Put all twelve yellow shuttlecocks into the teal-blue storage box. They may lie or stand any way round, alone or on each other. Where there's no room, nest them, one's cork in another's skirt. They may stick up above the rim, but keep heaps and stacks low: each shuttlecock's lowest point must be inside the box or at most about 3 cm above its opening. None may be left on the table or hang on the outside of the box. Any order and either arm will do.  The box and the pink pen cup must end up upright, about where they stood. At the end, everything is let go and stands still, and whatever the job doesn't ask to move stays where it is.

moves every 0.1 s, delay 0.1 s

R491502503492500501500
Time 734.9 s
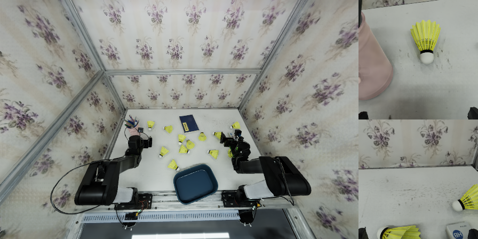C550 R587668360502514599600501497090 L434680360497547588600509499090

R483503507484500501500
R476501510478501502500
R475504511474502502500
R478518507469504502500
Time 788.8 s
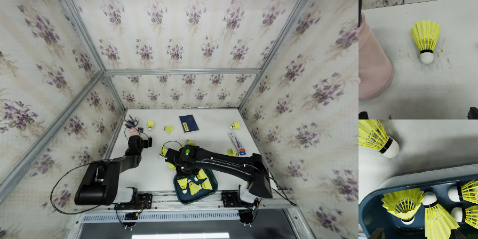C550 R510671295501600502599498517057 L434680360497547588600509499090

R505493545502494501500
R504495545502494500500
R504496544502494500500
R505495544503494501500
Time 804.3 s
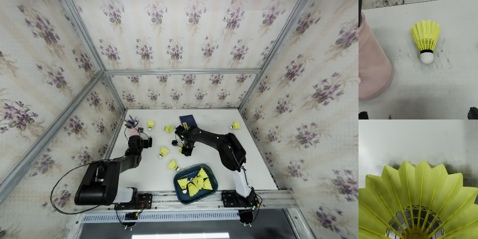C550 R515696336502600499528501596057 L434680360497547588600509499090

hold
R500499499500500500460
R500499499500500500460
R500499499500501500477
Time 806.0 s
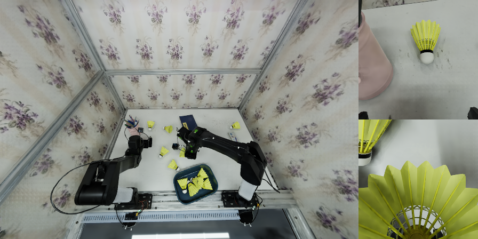C550 R516678320492600500521501598027 L434680360497547588600509499090

R491483459501498511490
R491484459501498511490
R491484460501498511490
R492486460501499511490
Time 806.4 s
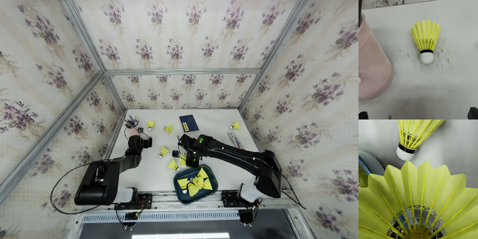C550 R514673306484599502516501599027 L434680360497547588600509499090

R492487460501499511490
R491489459501499511490
R491495460501499511490
R491501460501500511490
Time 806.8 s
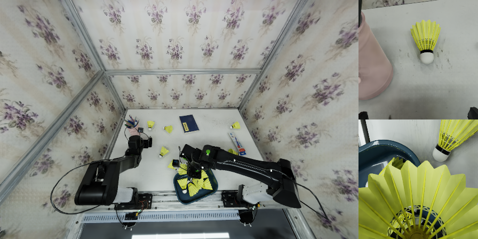C550 R513669293477597502512500599027 L434680360497547588600509499090

R492514470501500511490
R492521481502501510490
R491519492502502509490
R488516499502502509490
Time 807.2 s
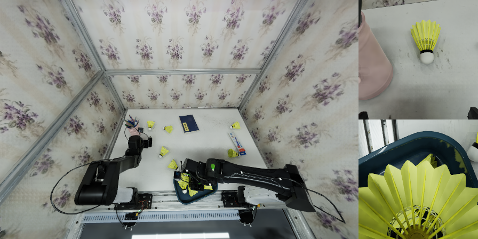C550 R514675282472596501509501600027 L434680360497547588600509499090

R486512501502502509490
R488512502502501508490
R490510501502501507490
R491509501502500506490
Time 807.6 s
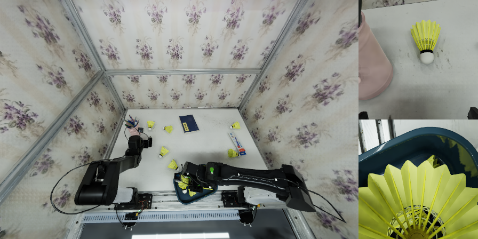C550 R514680282469595502510501599027 L434680360497547588600509499090

R492508501502500505490
R492506501502500504490
R493507500501500504490
R494509500501500503490
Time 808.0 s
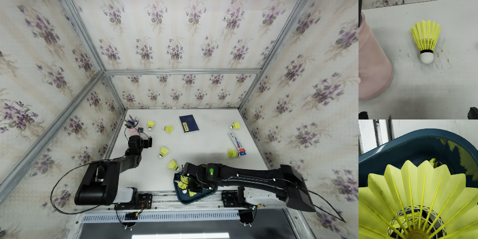C550 R513682282467594503510501599027 L434680360497547588600509499090

R496512500
R496510500
R495507500
R495504500
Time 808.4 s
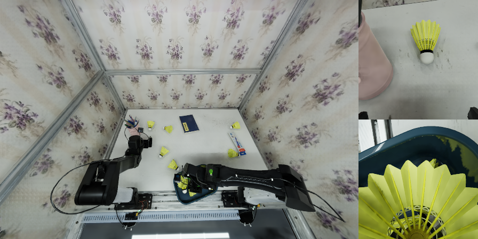C550 R513683282467594503510501599027 L434680360497547588600509499090

R496504500
R496504500
R496504500
R497503500
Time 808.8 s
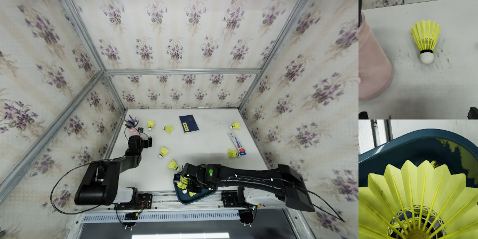C550 R512684282466594503510500599027 L434680360497547588600509499090

R498502500
hold
hold
hold
